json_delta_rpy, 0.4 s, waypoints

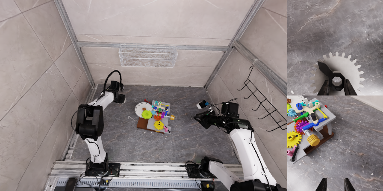R 258 -262 224, 58 45 -68, 62 -78 1, 26. L 465 254 115, 50 -11 -86, -19 -98 1, 22. Camera -119 83 849, 65 -1 -76, 1 -100 3

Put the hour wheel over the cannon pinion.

{"right": {"position": {"x": -0.1, "y": 0.2, "z": -0.2}, "rotation": {"roll": 0.1, "pitch": 0.0, "yaw": 0.1}}, "left": {"position": {"x": -67.3, "y": -99.1, "z": 108.8}, "rotation": {"roll": 0.6, "pitch": 1.0, "yaw": 27.7}, "grip": 0.10}}
